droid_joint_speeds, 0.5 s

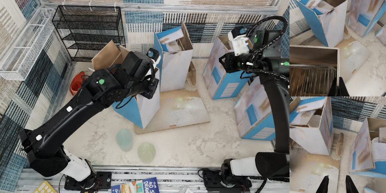R joints 0 79 98 -57 -14 -10, 372 -270 362, 77 23 -60, 27 -96 -1, 26. L joints -53 85 106 -61 -15 -12, 270 22 358, 63 -43 -64, -57 -82 0, 3. Camera -138 40 861, 56 1 -83, -1 -100 -2

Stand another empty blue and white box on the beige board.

[0.20, -0.37, -0.33, 0.01, 0.08, 0.06, 0.72, -0.03, 0.04, 0.05, 0.03, 0.25, 0.23, 1.00]
